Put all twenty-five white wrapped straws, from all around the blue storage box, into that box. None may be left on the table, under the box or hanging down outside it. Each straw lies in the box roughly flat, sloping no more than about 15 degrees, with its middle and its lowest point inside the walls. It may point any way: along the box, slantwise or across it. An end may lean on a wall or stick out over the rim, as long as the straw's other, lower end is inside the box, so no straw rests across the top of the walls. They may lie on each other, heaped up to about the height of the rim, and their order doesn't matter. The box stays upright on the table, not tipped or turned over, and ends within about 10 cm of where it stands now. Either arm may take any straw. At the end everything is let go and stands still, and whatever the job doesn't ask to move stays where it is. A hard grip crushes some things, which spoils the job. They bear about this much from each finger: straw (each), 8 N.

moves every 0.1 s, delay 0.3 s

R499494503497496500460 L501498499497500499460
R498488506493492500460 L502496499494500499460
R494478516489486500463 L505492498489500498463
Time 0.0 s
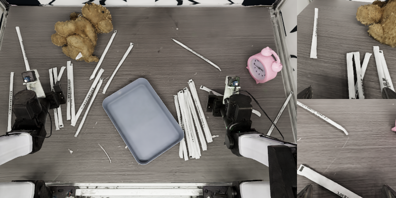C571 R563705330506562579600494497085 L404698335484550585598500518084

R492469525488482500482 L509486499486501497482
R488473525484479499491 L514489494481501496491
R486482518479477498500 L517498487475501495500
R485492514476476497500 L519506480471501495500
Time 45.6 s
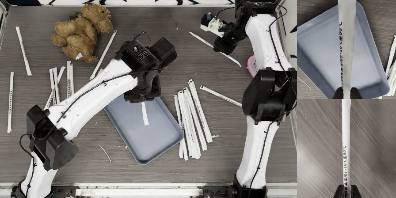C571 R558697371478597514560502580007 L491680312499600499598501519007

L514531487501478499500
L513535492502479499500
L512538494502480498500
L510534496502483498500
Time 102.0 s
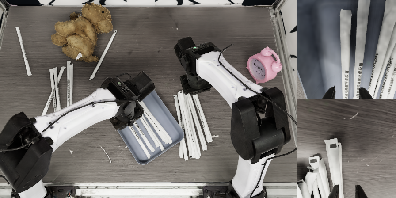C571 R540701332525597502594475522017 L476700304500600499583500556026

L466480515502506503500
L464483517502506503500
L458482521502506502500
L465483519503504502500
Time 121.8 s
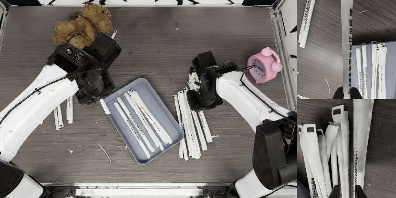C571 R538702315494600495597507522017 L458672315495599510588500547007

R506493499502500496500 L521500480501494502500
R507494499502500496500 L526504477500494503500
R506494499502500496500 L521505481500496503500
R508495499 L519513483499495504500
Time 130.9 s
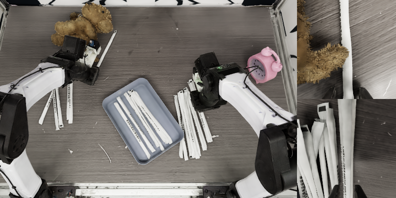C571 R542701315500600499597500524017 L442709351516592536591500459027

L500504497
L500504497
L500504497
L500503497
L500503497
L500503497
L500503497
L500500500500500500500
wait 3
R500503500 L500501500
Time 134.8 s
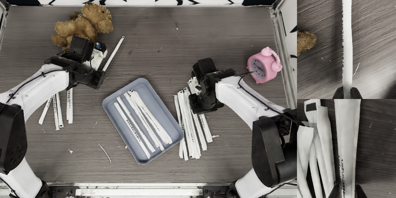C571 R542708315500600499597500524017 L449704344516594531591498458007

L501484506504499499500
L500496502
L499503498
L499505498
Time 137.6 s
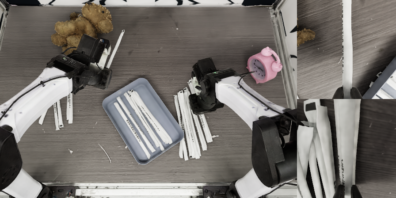C571 R542708315500600499597500523007 L458688337511592537596500471007

L515468478503485499500
R499494500 L513469478504484499500
R498487500 L512471475503482500500
R497481499 L516471471503481500500
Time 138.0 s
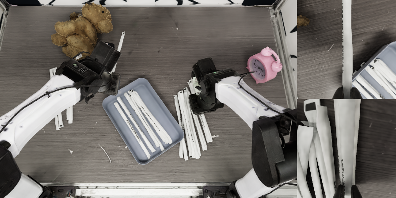C571 R542708315500600499597500523007 L464684330506593536598501480007

R497480500 L513474476503485499500
R493470503 L511478475503484500500
R490463504 L511482473503482500500
R487458503 L516481470503481501500
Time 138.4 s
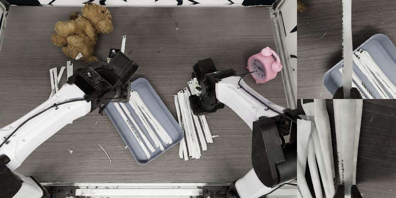C571 R542708314501600496597500523007 L471679322502593537600501492007

R489465502 L513485475503485501500
R493476500 L511493476502484502500
R497485499 L509500474501482503500
R497489500 L515501470501481503500
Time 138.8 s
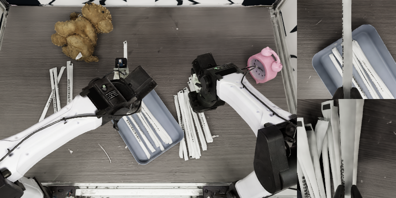C571 R539699315500600498597500524007 L480674311499592540600499505007

R496489502 L512499475501485502500
R496489504 L510502476501484502500
R496489504 L508506476502482502500
R496490505 L512511473502481503500
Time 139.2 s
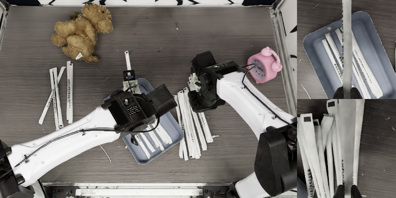C571 R540698313501600496597500523007 L487676302493592538598500517007

R497492504 L509509477502485503500
R499496502 L507513480502485503500
L504518484502483502500
L507524482502482503500
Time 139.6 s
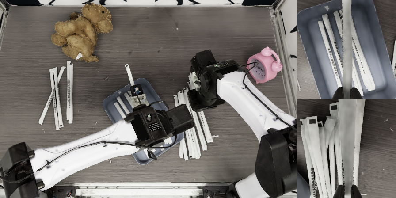C571 R539696314500600498597500523007 L492680295489592537596500529007

L504519486502486503500
L503522487502488502500
L501525491502487501500
L501530492502487501500
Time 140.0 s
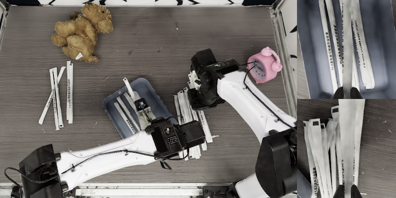C571 R538695315500600499597501523007 L497690288482592534590502544007

L499538492501491503500
L497539492501494503500
L497528495501497502500
L497518497
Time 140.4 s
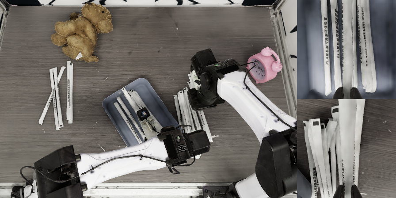C571 R538695314500600499597501523007 L499698286479592533585500553007

L498508499500499501520
L496505498500499502520
L491495499499501503512
L486486500498504503500
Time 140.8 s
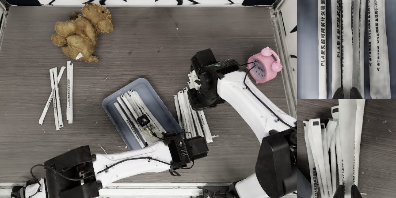C571 R538695314500600499597501523007 L499706285478592533584500555011

L473479504496507502500
L463472507495510501500
L466470509496509499500
L467472513496510498500
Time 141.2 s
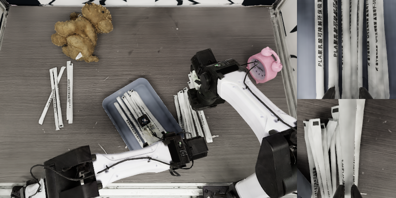C571 R538695314500600499597501523007 L498706285479592533585500553027

L466479513495512498500
L458483513494514499500
L468485510495512499500
L470485510496512498500
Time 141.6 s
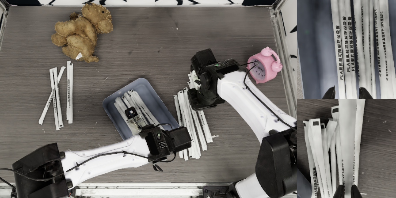C571 R538695314500600499597501523007 L488699288483593531588500547027

L469488510496514498500
L460490511494515499500
L469489510496512499500
L471489510496513499500
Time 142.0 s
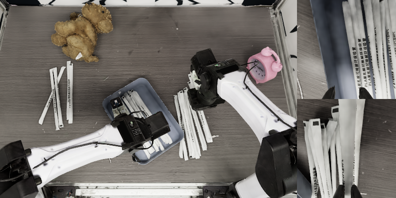C571 R538695314500600499597501523007 L477697292487595528592501539027

L468492509495514499500
L461492510494515499500
L468492509496512499500
L470492508496514498500
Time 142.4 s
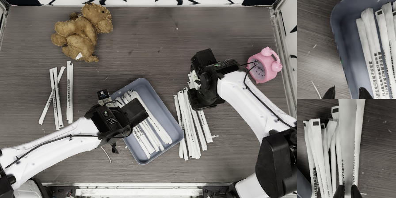C571 R538695315500600499597501523007 L466695297491596525595501531027

L468494508495515498500
L461495510494516498500
L469494508496513499500
L472495506496515499500
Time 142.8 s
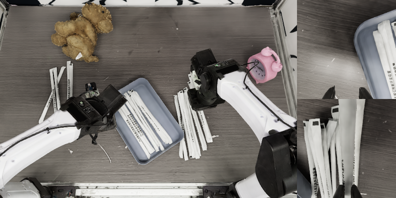C571 R538695314500600499597501523007 L454695301494598520598502521027

L470496506495516499500
L462496508494516499500
L468495506496513499500
L471496504495515499500
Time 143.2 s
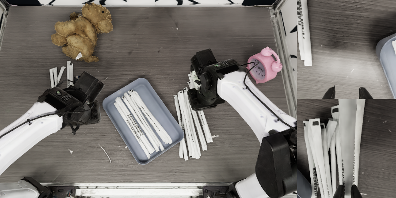C571 R538695314500600499597501523007 L444695305496599516599502514027

L469497505495516499500
L464497508494517499500
L470497508495514499500
L473498509495515499500
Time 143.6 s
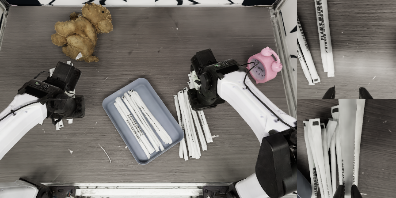C571 R538695314500600499597501523007 L432695309498599512600502505027

L471499509494516499500
L467500511494516499500
L471499509495513499500
L478500506496512499500
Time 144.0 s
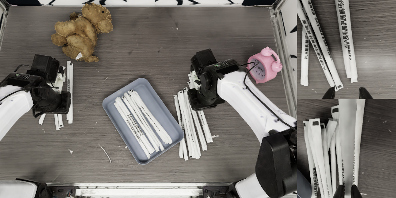C571 R538695314500600499597501523007 L420696313499600507600502493027

L483501504496511499500
L484501504497510499500
L485501504497508499500
L488499503498507498500
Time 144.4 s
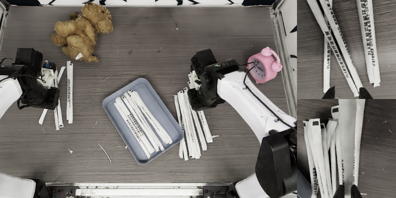C571 R538695314500600499597501523007 L411698317498600504599502485027

L491499504498505498500
L492498503498504498500
L493498503498504498500
L493498502499504499500
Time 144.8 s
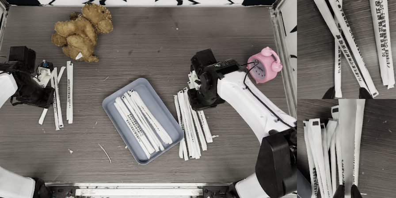C571 R538695314500600499597501523007 L406700318498600501598502479027

L493498501498503499500
L496498501499503499500
L497497501
L499496500
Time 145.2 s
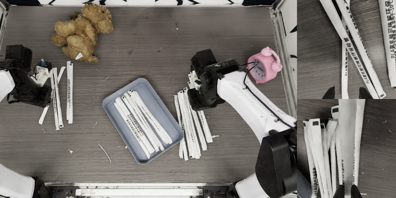C571 R538695314500600499597501523007 L403701319498600500597502476027

L499495500
L499495500
L499495500
L499496500
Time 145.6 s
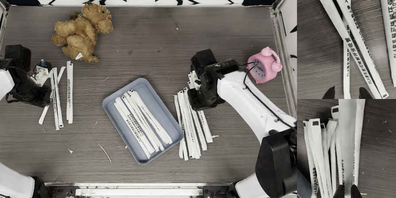C571 R538695314500600499597501523007 L403701319498600500597502475027

L500497499
L501498499
L501499499
hold
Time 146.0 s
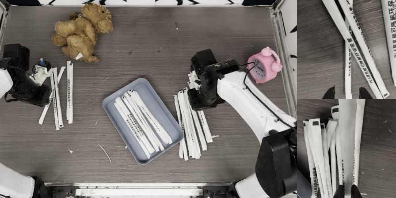C571 R538695314500600499597501523007 L402700320498600500597502474027

hold
hold
hold
R496491499499498500500 L501500500500499500500
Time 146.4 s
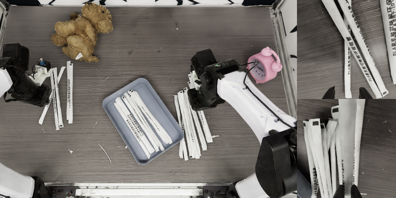C571 R538695314500600499597501523007 L403700319499600499597501474027

R492483499499496499500 L501499501500498500500
R480476497500494499500 L502499501500496500500
R469471495500492500500 L503498501500495500500
R474478494500493499500 L504499501500495500500
R473483492499494499500 L505499501499495500500
R470488490498495498500 L505500501500494500500
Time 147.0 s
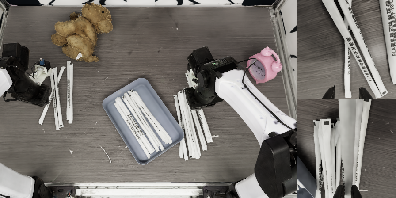C571 R535691314500600499596501527007 L403699320499600499597501475027

R462488490498494499500 L506500502499494500500
R472493494498496498500 L506501501499495500500
R473500494498497498500 L507501501499495500500
R471504493497496497500 L507502501499495500500
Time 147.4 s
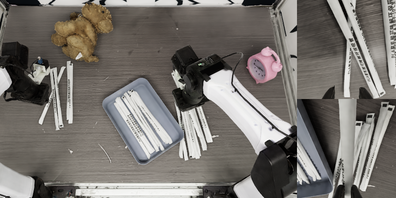C571 R522685312499600501592501538007 L403699320499600500598501481027

R462505493498494498500 L508502501499494500500
R456511492499493498500 L508502501500494500500
R459516493499493498500 L508502501500494500500
R461521495499494499500 L508501502500494500500
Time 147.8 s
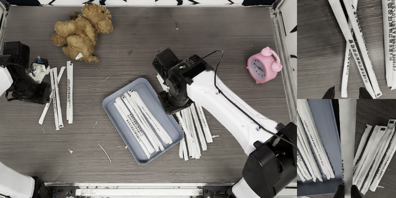C571 R511684309499600499590501545007 L404699321499600499599501485027

R465528499500495499500 L508502502500494500500
R468533501501495500500 L508502503500493500500
R474532502502496501500 L508502503499494500500
R481534503502498501500 L508502503499493500500
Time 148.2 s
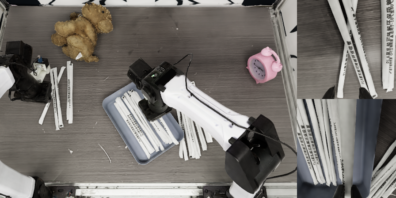C571 R501689306501600497585501552007 L405699321499600499599501489027

R487536503 L509502503499493500500
R492532503 L510502502499492500500
R494526503 L510502502499491500500
R495518502500500499521 L510502502500491500500
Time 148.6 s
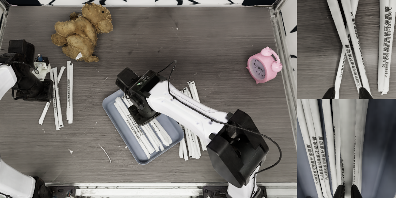C571 R494698305500600498583501556007 L406699322500600499600500495027

R496513502500500499521 L510503502500491500500
R503505500500503499511 L510503502499491500500
R510497499500505499500 L510503503499491501500
R523489498499509499500 L509503503500491501500
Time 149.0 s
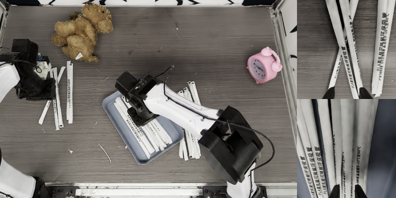C571 R493704306500600498583501556022 L408699323500600499600500502027

R532479498500513499500 L509503502500491501500
R528476500501512500500 L506503502500493501500
R531476499501512500488 L506503502500493501500
R535481497500512499488 L506504503500494501500
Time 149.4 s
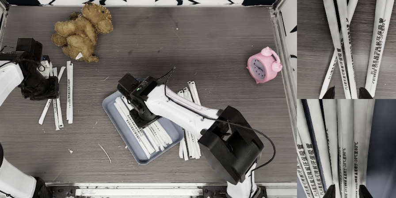C571 R496704304501600497585501553027 L411699323500600499600500509027

R541484494499514498494 L507503503500494501500
R545485496499515499500 L506504504500494501500
R544487496500515499500 L506504504500494501500
R541491495500513499500 L505504503500494501500
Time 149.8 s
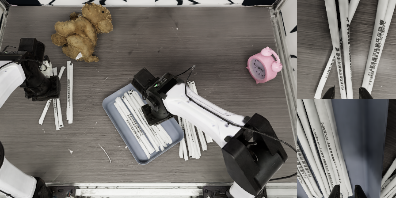C571 R506698304500600498591501542016 L412700323500600499599500515027

R530494496500510499500 L505504503500495501500
R522502497499508499500 L504503503501497501500
R516507498500506499500 L504503503
R515511498500506499500 L503502502
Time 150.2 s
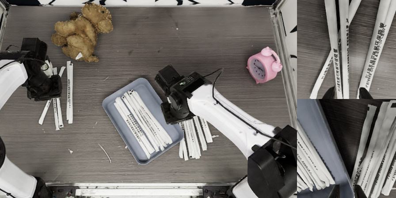C571 R520694303499600498596501527016 L413700324500600498598500521027

R511509501501505500500 L503502502
R508505504502505501500 L503502502
R506503505503504501500 L503502502
R506503504503504501500 L502502501
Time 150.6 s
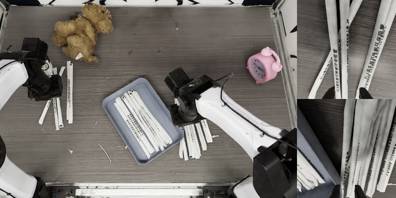C571 R526698301501600495598500522016 L413700324500600498598500522027

R506503503502504501500 L501502500
R506503504502504501500 L499502499
R504502504502503501500 L499502499
R502500503502502501500 L500502498
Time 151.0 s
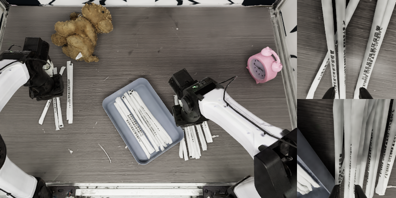C571 R528700302501600496598500518016 L414700325500600499598500522027

R501498503 L500502498
R501498503 L500502498
R501497503 L500502498
R501498502 L499501498
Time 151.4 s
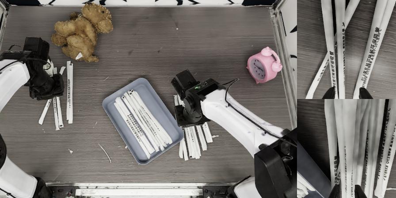C571 R529701302501600496599500517016 L414700325500600500597500522027

R501498502 L499501498
hold
hold
hold
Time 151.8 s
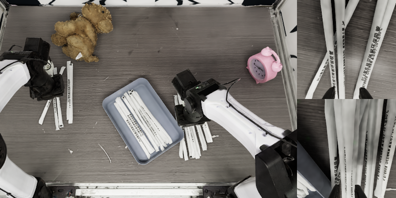C571 R529700302500600498599501516016 L414701325500600499597500522027

hold
R500503500 L500504500
R500506500 L500509500
R501509500 L500514500
R501510500 L500515502500501500500
R500510501 L500514503
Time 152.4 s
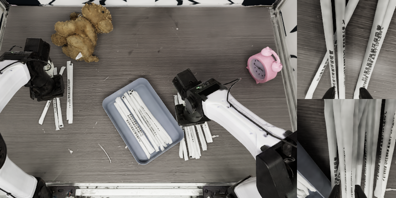C571 R529701302500600498599501516016 L414702324500600499597500522027

R499510501 L500511504
R499511501 L500509503
R500513500 L500509503
R500513500 L500508503
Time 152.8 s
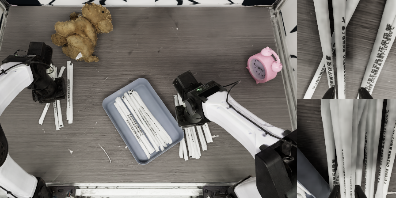C571 R529702302499600499599501516016 L414707324500600497597501522027

R500514500 L500508503
R500513500 L500506503
R501513499 L500504502
R501511499 L500503502
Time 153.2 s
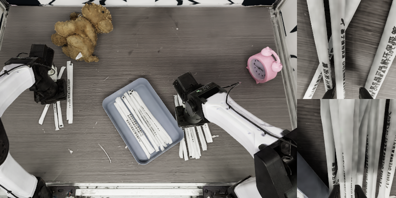C571 R529704303499600500599501516016 L414709324500600498597500522027

R501509498498499498500 L500502501
R501509498498499498500
R501509498497499498500
R501508498497499498500
